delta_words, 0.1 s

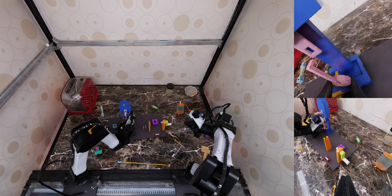R 233 680 370, -69 45 56, 63 -1 78, 0. L -148 838 477, -9 33 94, 84 53 -11, 29. Camera 885, 0 77 64, 100 0 0

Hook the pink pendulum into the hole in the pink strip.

R right 0 L right 4 up 8 away 4 tipaway 2 cw 1 tipright 2 close 12
